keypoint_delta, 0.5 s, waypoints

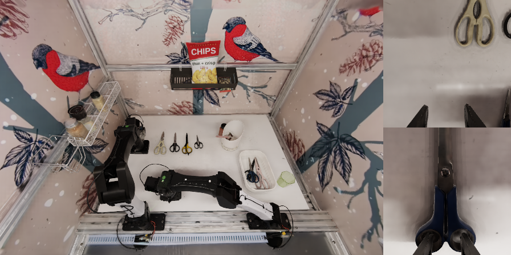R -102 866 264, 2 99 11, 100 -3 5, 29. L -274 746 465, 0 98 20, 100 0 0, 38. Camera 883, 0 76 65, 100 0 0

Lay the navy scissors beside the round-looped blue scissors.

R515444503498499502489502501 L500500500504500500495500500
